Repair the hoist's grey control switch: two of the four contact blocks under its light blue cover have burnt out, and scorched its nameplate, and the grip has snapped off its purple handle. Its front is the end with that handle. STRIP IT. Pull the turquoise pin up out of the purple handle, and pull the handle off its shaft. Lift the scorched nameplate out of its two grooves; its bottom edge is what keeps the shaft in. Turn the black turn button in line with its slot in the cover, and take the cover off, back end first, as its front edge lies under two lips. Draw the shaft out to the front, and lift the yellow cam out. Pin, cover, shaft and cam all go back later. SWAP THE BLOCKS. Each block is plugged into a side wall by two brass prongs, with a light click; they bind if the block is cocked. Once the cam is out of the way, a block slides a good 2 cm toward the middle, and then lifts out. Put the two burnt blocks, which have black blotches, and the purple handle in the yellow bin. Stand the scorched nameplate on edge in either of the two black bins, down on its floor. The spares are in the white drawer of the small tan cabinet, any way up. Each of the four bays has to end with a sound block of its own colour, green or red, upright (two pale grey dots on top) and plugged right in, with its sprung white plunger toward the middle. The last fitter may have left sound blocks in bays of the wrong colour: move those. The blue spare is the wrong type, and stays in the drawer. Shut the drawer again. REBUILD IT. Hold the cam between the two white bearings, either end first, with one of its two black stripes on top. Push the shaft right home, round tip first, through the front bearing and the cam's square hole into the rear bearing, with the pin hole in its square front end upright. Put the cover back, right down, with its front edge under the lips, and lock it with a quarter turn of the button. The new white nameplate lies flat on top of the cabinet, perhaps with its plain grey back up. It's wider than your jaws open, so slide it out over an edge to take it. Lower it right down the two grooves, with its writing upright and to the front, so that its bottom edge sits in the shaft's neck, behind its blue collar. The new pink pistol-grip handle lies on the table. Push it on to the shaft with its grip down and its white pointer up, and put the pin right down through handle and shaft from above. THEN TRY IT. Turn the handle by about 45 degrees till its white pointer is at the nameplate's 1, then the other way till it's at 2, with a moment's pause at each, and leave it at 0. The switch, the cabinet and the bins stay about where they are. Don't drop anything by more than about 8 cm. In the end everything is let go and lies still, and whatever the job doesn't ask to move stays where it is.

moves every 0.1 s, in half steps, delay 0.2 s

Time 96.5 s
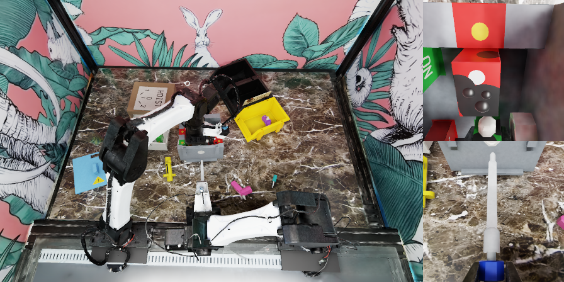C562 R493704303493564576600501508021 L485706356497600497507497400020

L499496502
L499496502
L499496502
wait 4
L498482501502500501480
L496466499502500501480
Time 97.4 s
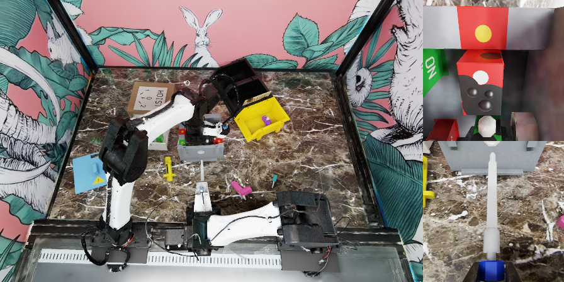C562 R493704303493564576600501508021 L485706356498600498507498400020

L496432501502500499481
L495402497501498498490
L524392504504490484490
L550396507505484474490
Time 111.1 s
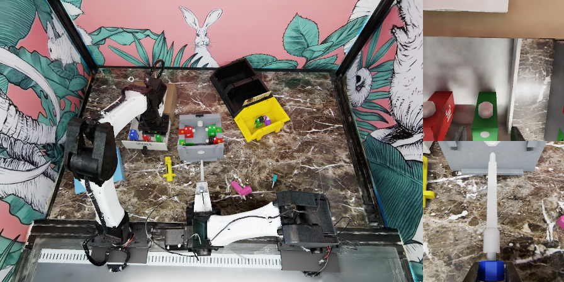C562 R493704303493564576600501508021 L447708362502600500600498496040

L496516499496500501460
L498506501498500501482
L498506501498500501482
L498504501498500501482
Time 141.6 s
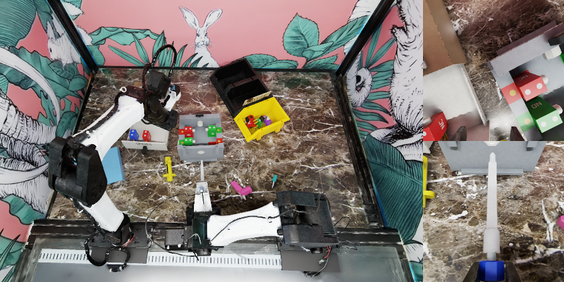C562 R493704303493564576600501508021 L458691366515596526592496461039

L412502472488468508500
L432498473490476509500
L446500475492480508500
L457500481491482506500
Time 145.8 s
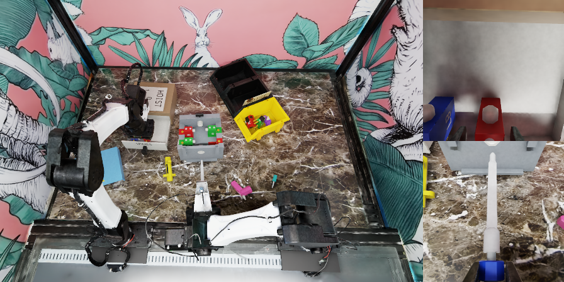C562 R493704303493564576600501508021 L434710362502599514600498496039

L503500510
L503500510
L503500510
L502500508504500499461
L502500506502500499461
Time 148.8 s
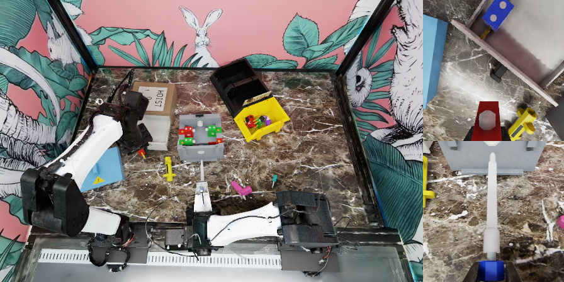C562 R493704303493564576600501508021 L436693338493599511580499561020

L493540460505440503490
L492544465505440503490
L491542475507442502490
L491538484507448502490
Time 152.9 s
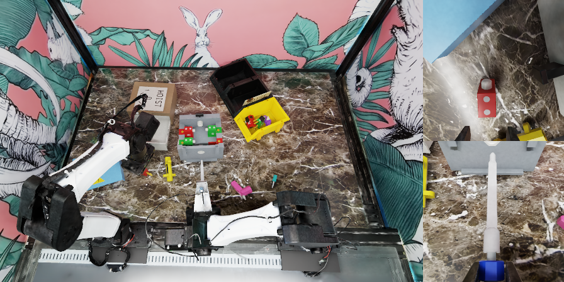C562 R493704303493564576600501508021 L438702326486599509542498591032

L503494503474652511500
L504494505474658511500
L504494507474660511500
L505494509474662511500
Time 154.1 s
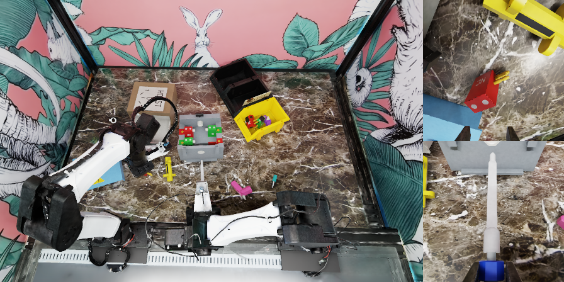C562 R493704303493564576600501508021 L437701327481598502549512413032

L504494514476662511500
L504494514476662511500
L502488514482610496500
L500484515488556485500
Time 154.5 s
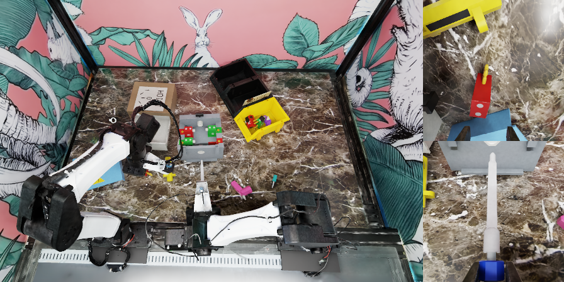C562 R493704303493564576600501508021 L438701328479598504475499403032

L496482516491514474505
L495484514492492469505
L503492510493492475500
L504496507493490475500
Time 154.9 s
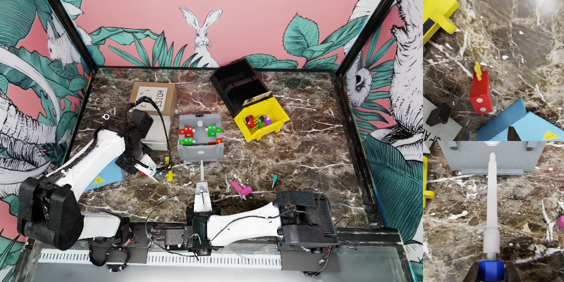C562 R493704303493564576600501508021 L436700329486599502450495414036

L505498509493488473500
L501498510493486475500
L504502514492484471506
L507508511492482469506
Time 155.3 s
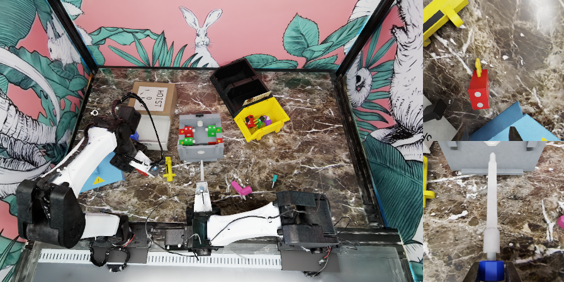C562 R493704303493564576600501508021 L434699329494600499456497410036

L509506510493484473500
L513502511497492480500
L515500510500498485500
L513498511501500487500
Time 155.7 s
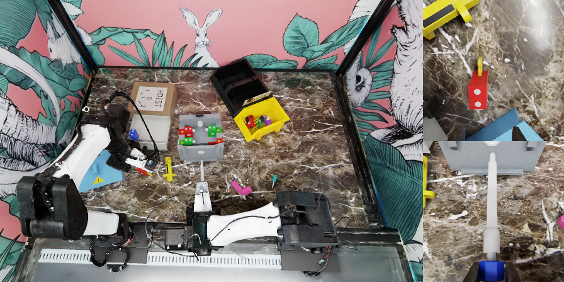C562 R493704303493564576600501508021 L432701329504600495465497406042

L511500511499500490500
L509500512500500492500
L507498511500500494500
L505498509
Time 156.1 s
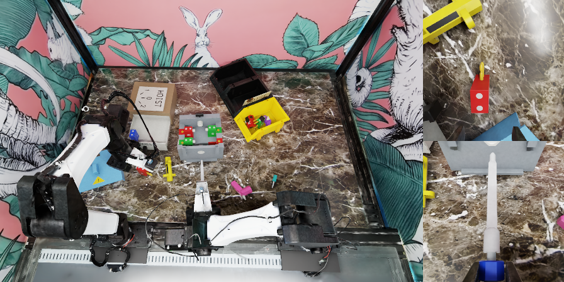C562 R493704303493564576600501508021 L433701329508600494466497406042

L502498506
hold
hold
hold
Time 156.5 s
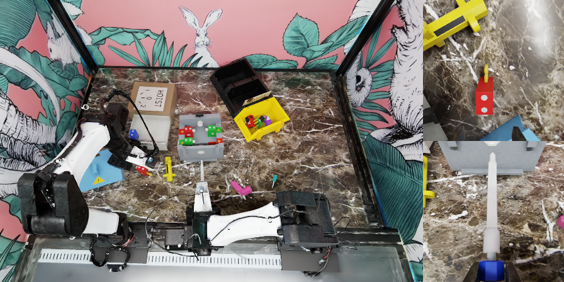C562 R493704303493564576600501508021 L434700330510599494466498406042

L503520510502500501500
L504536515
L503538512
L504540501
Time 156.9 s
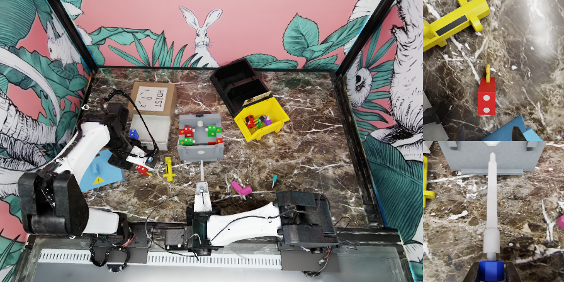C562 R493704303493564576600501508021 L434702332510599496465500406042

L505536495
L506538492
L505540488
L505532488
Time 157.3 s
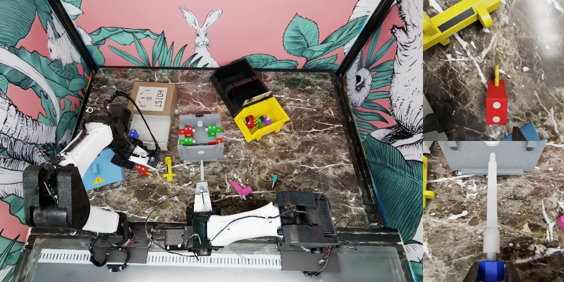C562 R493704303493564576600501508021 L434706334510599497465500406042

L506528490
L506526490
L505528486
L504524484
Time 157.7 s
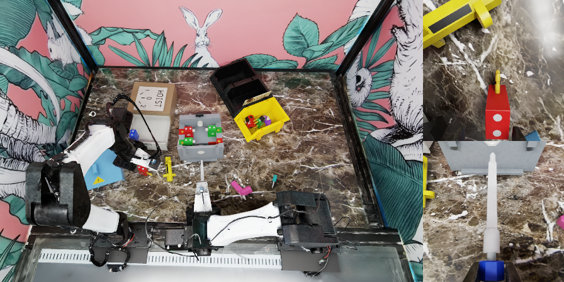C562 R493704303493564576600501508021 L435709334510599497465501406042

L504524484
L505526482
L505524480494500502500
L504518482494500502500
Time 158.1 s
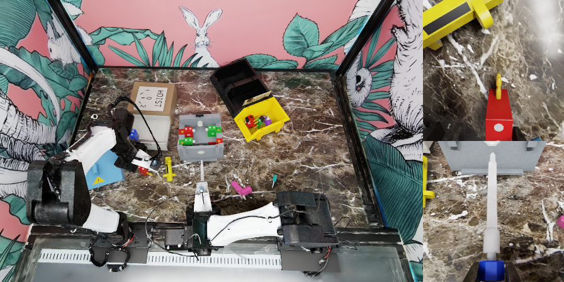C562 R493704303493564576600501508021 L435711334510599497465501406042

L502512485
L502510485
L502510485
L502510485
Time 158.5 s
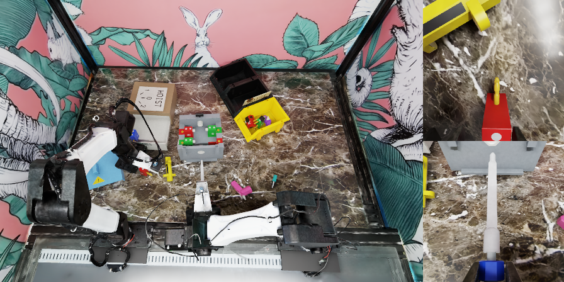C562 R493704303493564576600501508021 L435713333510599497465501406042

L503510487
L501506489497498503460
L499502496499498502460
L498502499499498502481
L497500497499500502482
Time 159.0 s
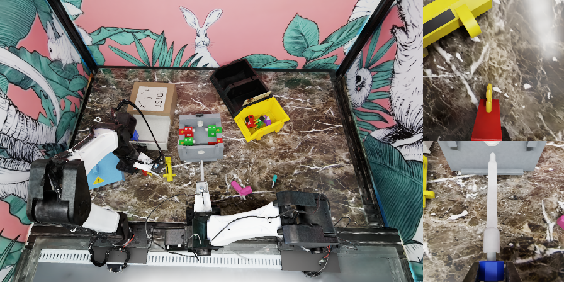C562 R493704303493564576600501508021 L436714332510599495465499406020

L497500497499500502482
L497500497
L497500497
L497500497
L497500497
L497500497
L497500497
L497500497
L497500497
L497500497
L497462497
L497422497
L507386517500494500490
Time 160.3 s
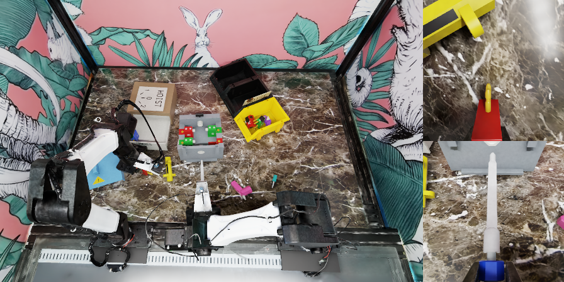C562 R493704303493564576600501508021 L436714332510599495465499406019

L520362542506488498490
L543372559504482499490
L561390562498478499490
L567424554491476498490
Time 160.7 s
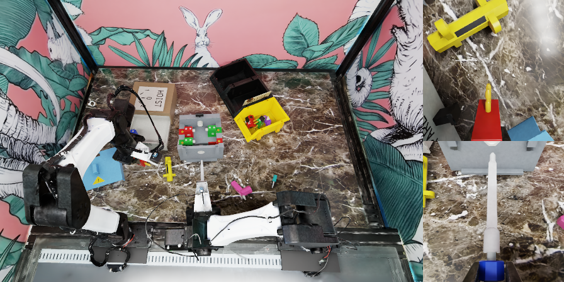C562 R493704303493564576600501508021 L438695339509600499468502405019

L565444547491474498490
L561454539496474499490
L543462528498480499490
L550468530499480498490
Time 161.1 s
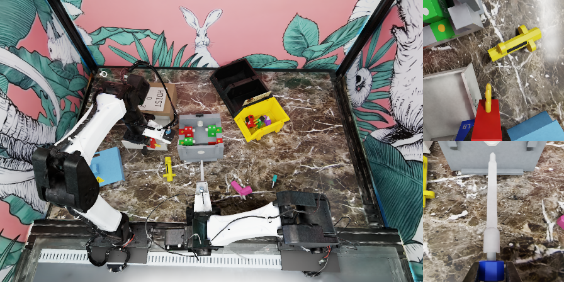C562 R493704303493564576600501508021 L449686348508600497476499403019

L558472532499480498490
L574472542501480498490
L561476535503484495490
L562484529503482495490
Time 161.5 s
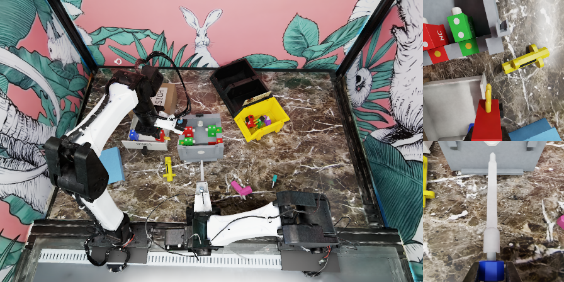C562 R493704303493564576600501508021 L457683352507600496482497402019

L566490523503482495490
L583492529505480495490
L569492525505484495490
L568500521504482493490
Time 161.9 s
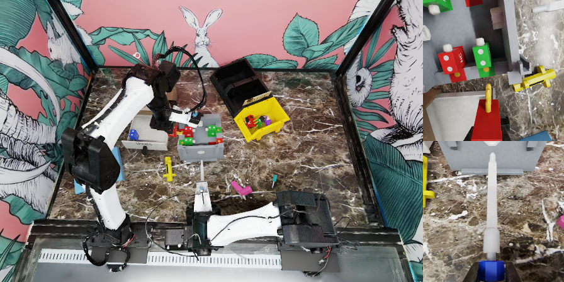C562 R493704303493564576600501508021 L467682356508600496488497401019

L570506520504482493490
L572508522506482492490
L576514519508484492490
L571518516508484492490
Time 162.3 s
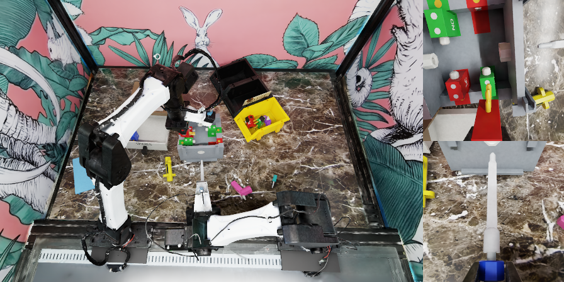C562 R493704303493564576600501508021 L478685356507600495495495400019

L559514519510484491490
L549516520508486492490
L538514519508488492490
L529516517506490492490
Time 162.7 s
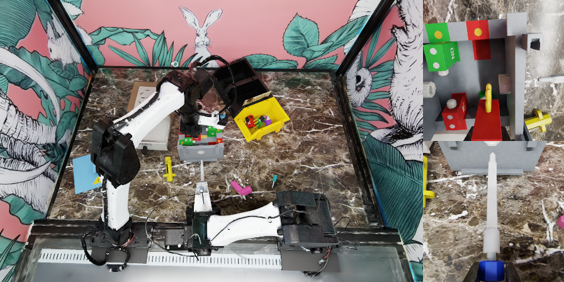C562 R493704303493564576600501508021 L486689355508600495500495400019

L525516514506492492490
L523516515506494492490
L523514515506494492490
L521510515506496492490
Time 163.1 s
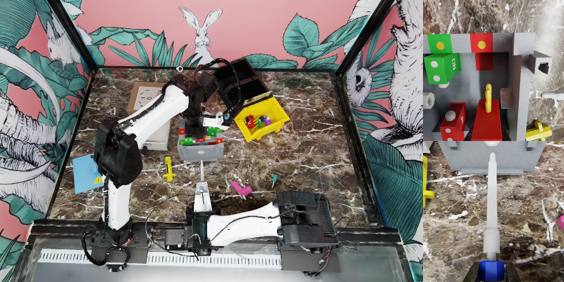C562 R493704303493564576600501508021 L489692355508600497504496400019

L519510516506496492490
L516510514505496495490
L516506514505498495490
L516502514505498495490
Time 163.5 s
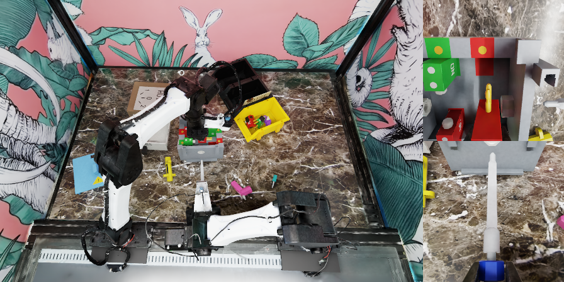C562 R493704303493564576600501508021 L490694355509600497506497400019

L514500513505500495490
L512498513505500495490
L512514515507500494490
L512526515507500494490
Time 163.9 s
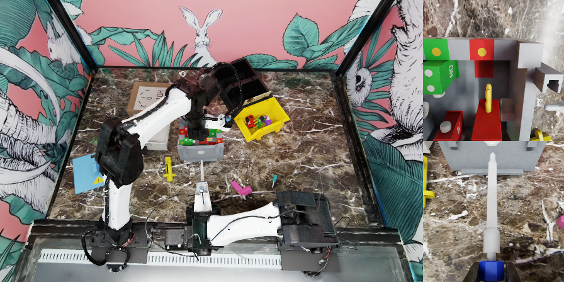C562 R493704303493564576600501508021 L490695355509600497506496400019

L511528511505500495490
L510524514505500495509
L512520515507500494500
L512522513505500495500
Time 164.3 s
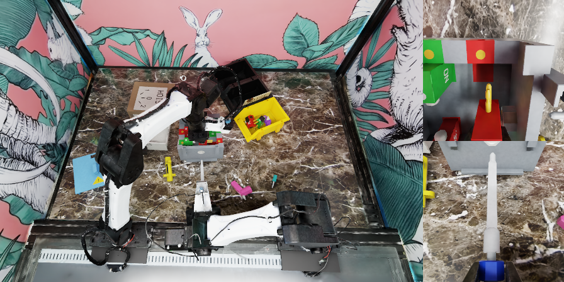C562 R493704303493564576600501508021 L490698355509600497506496400019

L509522512503500495500
L509512512505500495500
L509512512505500495500
L509512512505500495500
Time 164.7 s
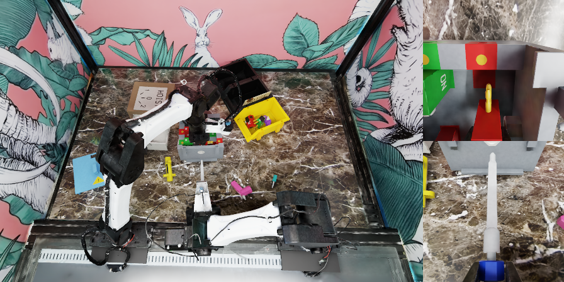C562 R493704303493564576600501508021 L491702356509600498506497400020

L511514511505500495500
L509512512
L509508510
L509504510
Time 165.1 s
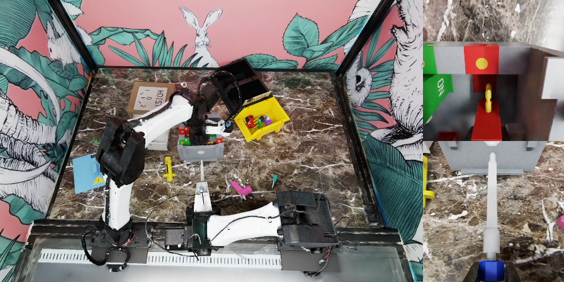C562 R493704303493564576600501508021 L491704356510600498506497400020

L508502508
L508500508
L506500507
L506500507
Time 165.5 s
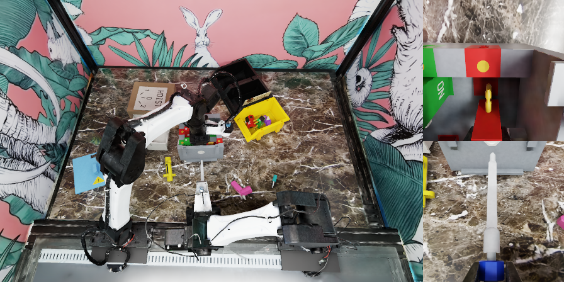C562 R493704303493564576600501508021 L491705356510599499506498400020

L505500505
hold
hold
hold
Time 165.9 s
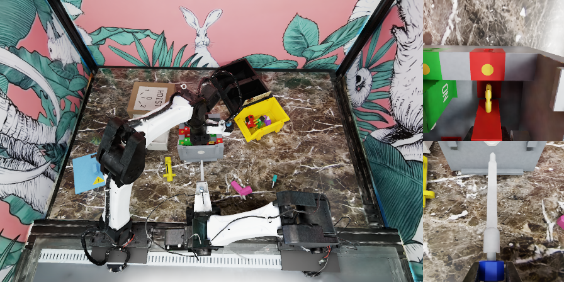C562 R493704303493564576600501508021 L492705357511599500507499400020

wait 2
L504504501
L508508500498500499500
L517508502499500496500
L525502501
L535496505502500491500
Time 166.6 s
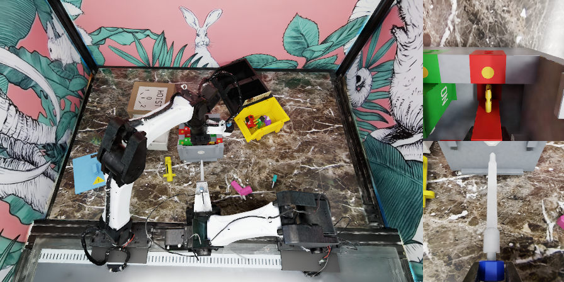C562 R493704303493564576600501508021 L492706357511599499507498400020

L543494507503502489500
L546492508503502489500
L548490510503500489500
L556488509503502487500
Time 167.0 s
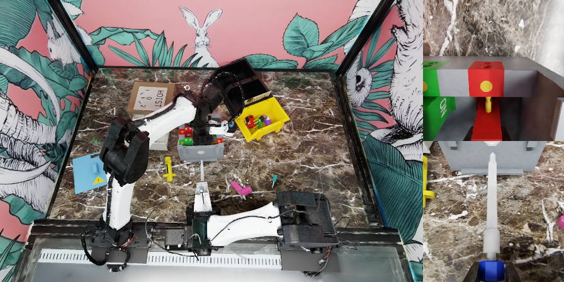C562 R493704303493564576600501508021 L495706357513599499506498400020

L556488508505502486500
L544488509503502489500
L533488508504500491500
L533488508504502491500
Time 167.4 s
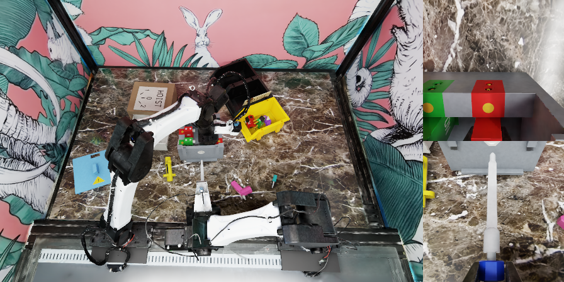C562 R493704303493564576600501508021 L499706358515599499506499400020

L524490506504502493500
L519492503503502495500
L513492503503500497500
L509494502502500499500
L502496499501500502500
L498498499501500504500
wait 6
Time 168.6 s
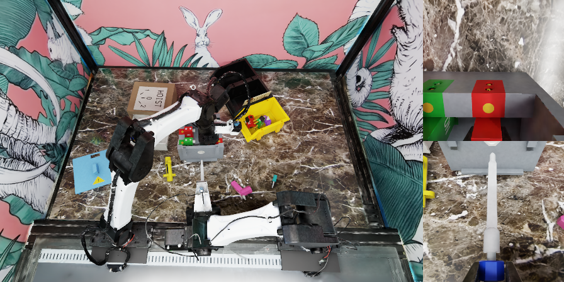C562 R493704303493564576600501508021 L499706358514599499507498400020

hold
hold
hold
hold
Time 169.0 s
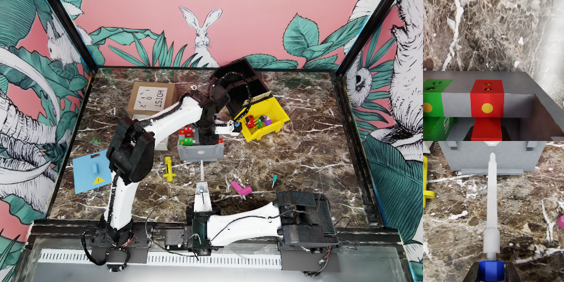C562 R493704303493564576600501508021 L499706357513599500507499400020

hold
L503498503
L503498503501500498514
L502498501501500498508
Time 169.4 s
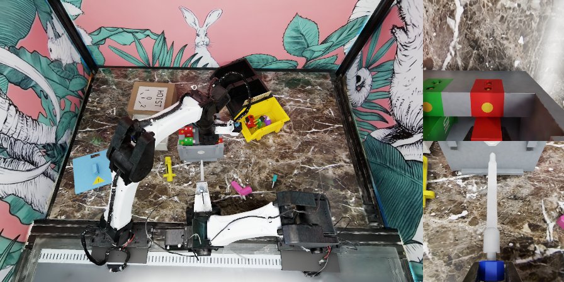C562 R493704303493564576600501508021 L499706357512599499507499400020

hold
hold
hold
hold
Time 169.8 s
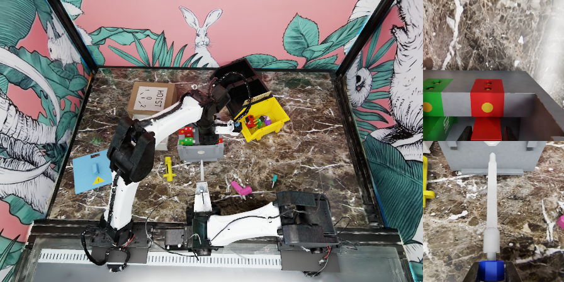C562 R493704303493564576600501508021 L499706357512599499507498400028

hold
hold
hold
L500458500
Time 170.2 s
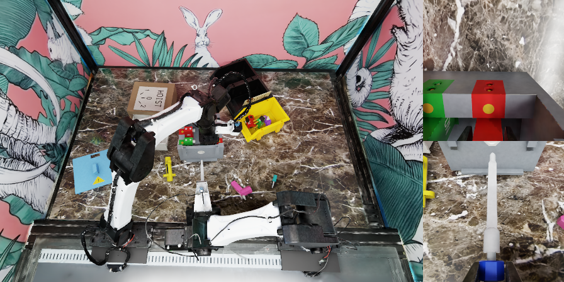C562 R493704303493564576600501508021 L499706358512599499507499400028

L499418498
L493386498503490495504
L486370495506480492500
L459380480508466490507
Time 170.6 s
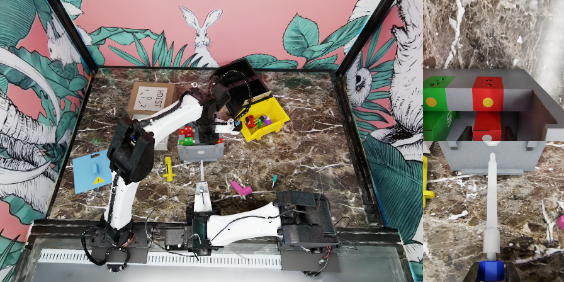C562 R493704303493564576600501508021 L500702358513599500507499400029

L441386475509458487505
L426404472511454487506
L417426477511452487500
L435454489510460491500
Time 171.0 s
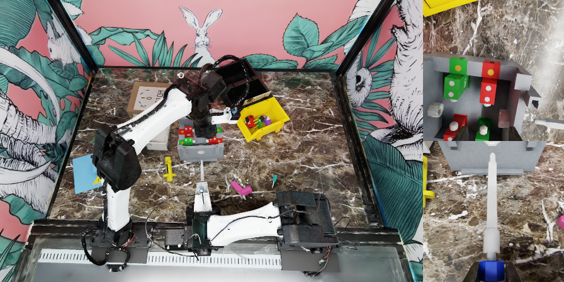C562 R493704303493564576600501508021 L495685355518598507520503402037

L436470493512460491500
L434478495514460490500
L439484496514464490500
L435482499518462489507
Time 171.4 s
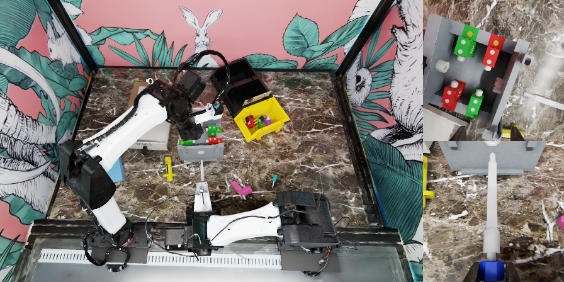C562 R493704303493564576600501508021 L484678350521597513539504408039

L434488499521460486507
L440496502518466489500
L438500502518464489500
L439506506522462488500
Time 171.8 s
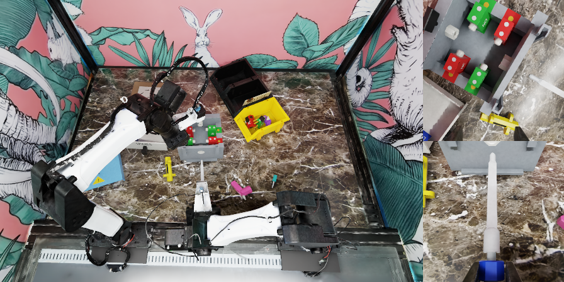C562 R493704303493564576600501508021 L472679345522595521555506417045

L446510506518466489500
L444514507520464488506
L443516511522460488506
L451518511518466489500
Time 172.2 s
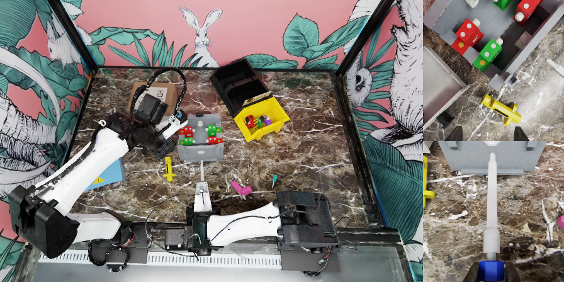C562 R493704303493564576600501508021 L462682341521593529569506428047

L449522512520464488500
L448526516524462487500
L452524515520466490500
L451526518522464490505
